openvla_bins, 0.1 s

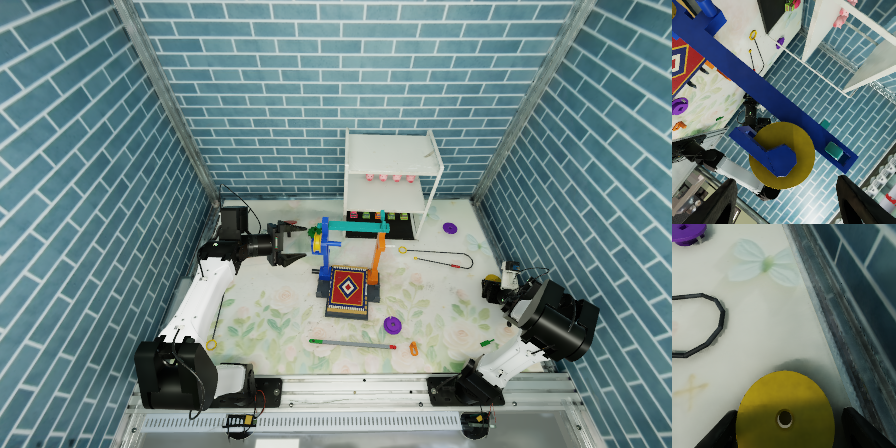R 555 210 965, 13 -22 97, 99 14 -10, 71. L -92 49 750, 89 -4 44, 5 -98 -19, 70. Camera 892, 0 -63 -78

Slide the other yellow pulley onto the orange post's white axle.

128 128 128 128 128 128 197 128 128 128 128 128 128 195
